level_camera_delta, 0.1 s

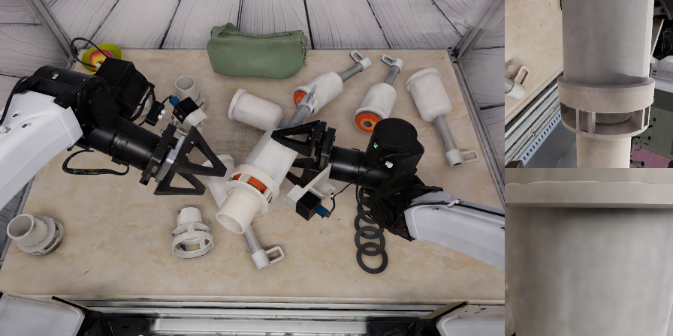R 42 495 295, -95 10 31, -4 -98 19, 70. L -78 453 220, 85 46 -25, 46 -89 -7, 85. Camera 695, -1 88 47, 100 1 0

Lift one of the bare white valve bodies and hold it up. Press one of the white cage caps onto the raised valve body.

R492503486504489503484 L502494494494504497501
